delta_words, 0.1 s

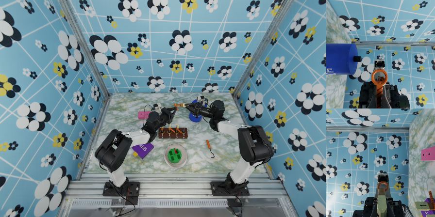R 143 644 537, -91 0 41, 0 100 0, 8. L 71 647 515, 71 -2 70, -3 -100 0, 6. Camera 884, 0 78 62, 100 1 0

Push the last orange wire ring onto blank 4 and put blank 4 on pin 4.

R right 4 down 1 away 2 cw 1 close 8 L right 0 close 6
